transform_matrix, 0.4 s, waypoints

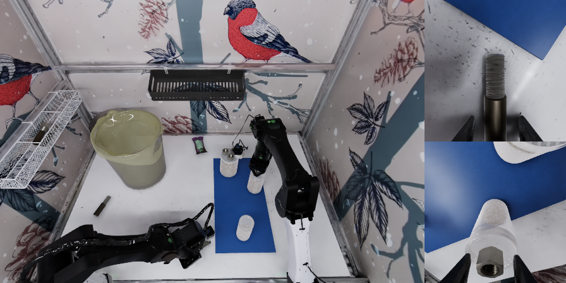R 429 -225 147, -2 -1 -100, 90 -45 -1, 49. L 151 34 14, 17 -29 -94, -86 -52 0, 48. Camera -83 -33 894, 67 0 -75, 0 -100 0
right matrix: 0.445 0.895 -0.016 0.429 0.895 -0.445 -0.007 -0.225 -0.013 -0.012 -1.000 0.147; gripper: 0.049
left matrix: 0.488 -0.855 0.174 0.151 -0.806 -0.518 -0.287 0.034 0.335 0.000 -0.942 0.014; gripper: 0.048

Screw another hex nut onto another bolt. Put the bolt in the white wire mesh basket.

right matrix: 0.445 0.895 -0.018 0.429 0.895 -0.445 -0.001 -0.224 -0.009 -0.015 -1.000 0.147; gripper: 0.046
left matrix: 0.489 -0.855 0.172 0.151 -0.807 -0.518 -0.285 0.034 0.333 0.000 -0.943 0.014; gripper: 0.044
